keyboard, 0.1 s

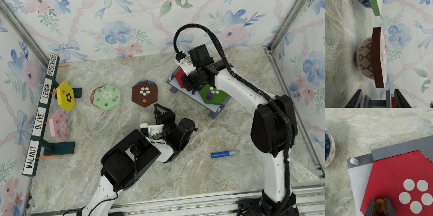R 82 746 523, -34 84 43, 79 0 61, 12. L -40 780 404, -51 11 85, 6 -98 17, 42. Camera 853, -2 88 47, 100 2 0

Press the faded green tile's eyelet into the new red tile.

R> a1 f1 s1 x12 L> a6 w6 i2 l1 x1
